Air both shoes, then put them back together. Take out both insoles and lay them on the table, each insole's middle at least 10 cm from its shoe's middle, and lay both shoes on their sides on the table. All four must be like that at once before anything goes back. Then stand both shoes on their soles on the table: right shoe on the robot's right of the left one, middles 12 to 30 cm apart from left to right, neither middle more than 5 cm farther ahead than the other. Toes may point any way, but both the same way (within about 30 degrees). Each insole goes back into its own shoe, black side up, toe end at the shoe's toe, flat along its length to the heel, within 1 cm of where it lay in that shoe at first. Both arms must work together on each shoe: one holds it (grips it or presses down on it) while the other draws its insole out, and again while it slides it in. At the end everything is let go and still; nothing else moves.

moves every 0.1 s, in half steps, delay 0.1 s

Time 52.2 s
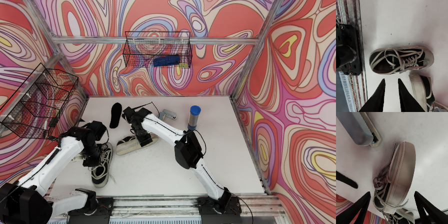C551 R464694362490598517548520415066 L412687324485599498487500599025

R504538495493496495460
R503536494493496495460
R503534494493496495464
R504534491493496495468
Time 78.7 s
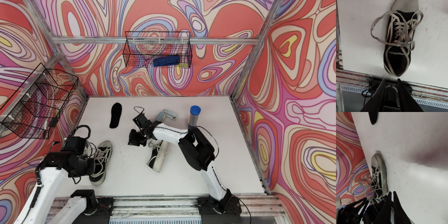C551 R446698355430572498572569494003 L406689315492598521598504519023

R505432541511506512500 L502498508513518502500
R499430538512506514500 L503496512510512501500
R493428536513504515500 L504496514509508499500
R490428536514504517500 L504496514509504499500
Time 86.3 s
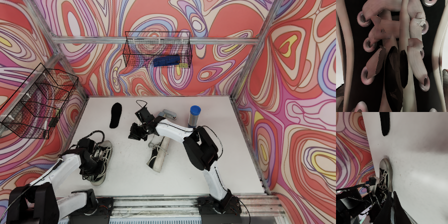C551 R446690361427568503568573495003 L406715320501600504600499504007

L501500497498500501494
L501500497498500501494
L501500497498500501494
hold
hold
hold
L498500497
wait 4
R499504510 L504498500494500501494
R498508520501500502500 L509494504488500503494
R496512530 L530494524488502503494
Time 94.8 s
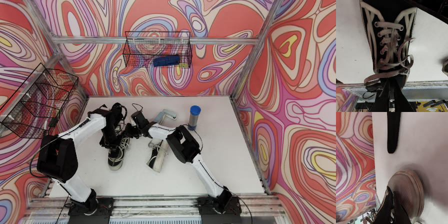C551 R429706376416553509554584507002 L428694342499598483600500496006

R541600463476506470500 L485432389487498501494
R540600461476506470500 L484434392488498503494
R539598464476506470500 L486438400497496502494
R539596464475506468500 L485442402505494501494
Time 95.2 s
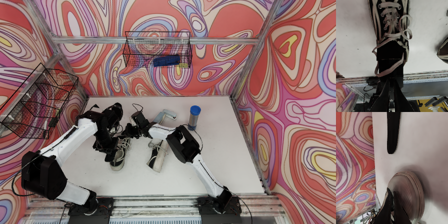C551 R430707376416553510554584508002 L428683332501599487600498494007

R539596464475506468500 L485446410514494504494
R539596464475506468500 L483454422515492505494
R539596464475506468500 L481466435511492507494
R539596464475506468500 L477484448501490509494
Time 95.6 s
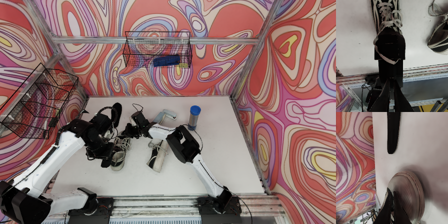C551 R430707376416553510554584508002 L429674324504600503600496492007

R539596464475506468500 L475488452498490508494
R539598464477506467500 L476488454498492508494
R539598464477506467500 L477484451500494507494
R539596464477506467500 L478484450500494507494
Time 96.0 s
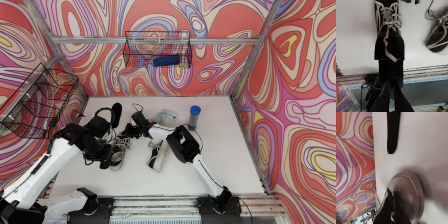C551 R429706376416553510553584507002 L429672322503599510600498494007

R541598463477506467500 L478484450500494507494
R542598464477506467500 L479484452499494505494
R542598464475506468500 L479484452500494504494
R542600464475506468500 L479486455498494504494
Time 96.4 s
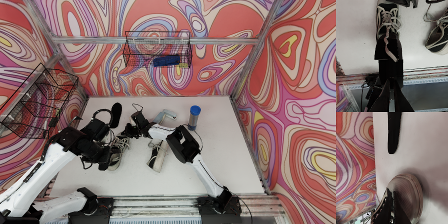C551 R429706376415552510553584507002 L429670320502599515600499495007

R542600464477506467500 L481490458495496503494
R542598464477506467500 L481494463493496504494
R542598464477504467500 L482496464491498505494
R542598464477506467500 L482496464490498503494
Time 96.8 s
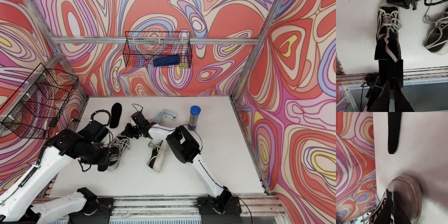C551 R429706376415552510553584507002 L428669320502599517600499495007

R542598464477506467500 L482496464490498503494
R542598464477504467500 L482496464490498503494
R542598464477504467500 L484496468492498502494
R543598466477504467500 L488498475492498502494
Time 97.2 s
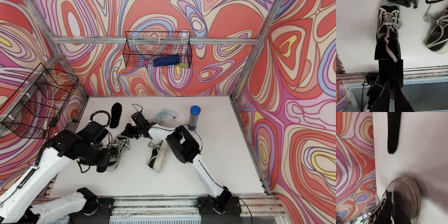C551 R429707376416553510554584507002 L427668317501599516600500496007

R541594467478504469500 L493500483492498502494
R541592467478504469500 L497502490494498501494
R541592467478504469500 L497502495
R541592467476504470500
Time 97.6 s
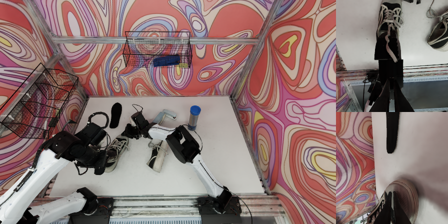C551 R429707376416553510554584507002 L426668315500599514600500496007

R541592467476504470500
R541590467476504470500
R539590468476504470500
R536584470479504471500
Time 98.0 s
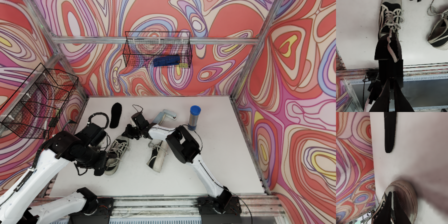C551 R430708376416554510555583506002 L426669314500599512600500496007

R535582468477502472500 L502500508
R537582467477502472500 L503500510
R537582467477502472500 L503500510
R537582467477502472500 L503500510
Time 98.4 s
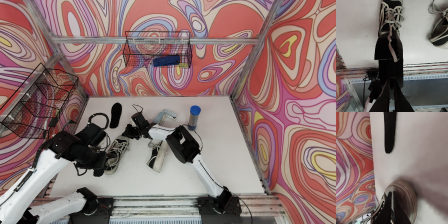C551 R430708376417554511555583506002 L426669314500599511600500496007

R537584467477502472500 L503500510
R537582467477502472500 L502500508
R537582467477502472500 L501500506
R537582467477502472500 L500500504
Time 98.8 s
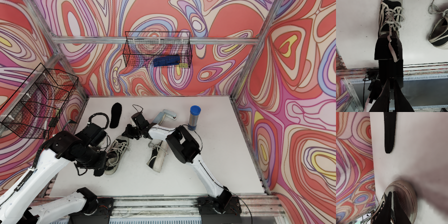C551 R430708376417554511555583506002 L426669314500599512600500496007

R537582467477502472500
R537584467477502472500
R537582467477502472500
R537582467477502472500
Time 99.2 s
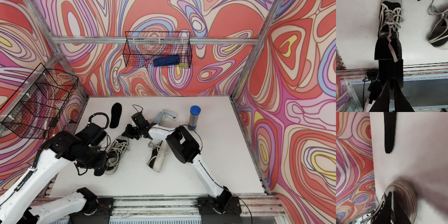C551 R430708376417554511555583506002 L426669315501599512600500496007

R537582467477502472500
R537582467477502472500
R537584467477502472500 L501508509503494501494
R537582467477502472500 L501516518503488501494
R537582467477502472500 L501526525505482501494
R537584467477502472500 L498534529504480502494
R537582467477502472500 L498534529504474502494
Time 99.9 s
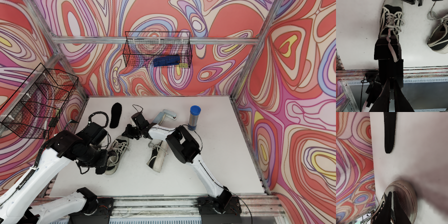C551 R430708376417554511555583506002 L427670317500599514600500502007

R535582468477502472500 L499528531506470503494
R535582468477502472500 L501524530508462502494
R537582467477502472500 L500520528509454504494
R537582467477502472500 L496518525507450505494
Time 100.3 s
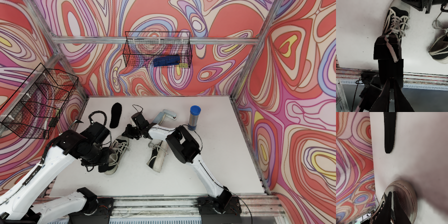C551 R430708376417554511555583506002 L427673320498599515598499518007

R537582467477502472500 L494518522507446508494
R537582467477502472500 L491516521508446509494
R535582468477502472500 L489514520508444509494
R537582467477502472500 L486512520509444511494
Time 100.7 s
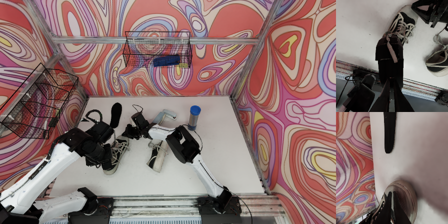C551 R430708376417554511555583506002 L428674323495599515591499541007

R537582467477502472500 L483510519507444512494
R535582468477502472500 L480508518508444514494
R537582467477502472500 L477508516506442515494
R537582467477502472500 L475508512506442518494
